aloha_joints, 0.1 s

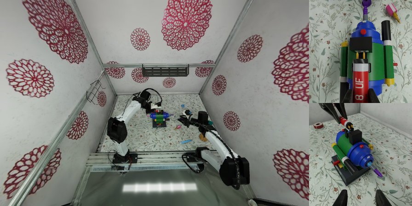R joints 2 56 32 -11 -49 -25, 268 -168 191, 53 77 -36, 82 -57 0, 35. L joints -25 103 94 -56 26 60, 348 57 195, 16 -56 -81, -98 -2 -17, 19. Camera -137 65 878, 65 -1 -76, -2 -100 0
[-0.437, 1.793, 1.632, -0.976, 0.462, 1.040, 0.21, 0.030, 0.975, 0.561, -0.185, -0.854, -0.439, 0.37]

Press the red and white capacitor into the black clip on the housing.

[-0.437, 1.793, 1.589, -0.918, 0.465, 1.039, 0.00, 0.030, 0.975, 0.561, -0.185, -0.854, -0.439, 0.38]
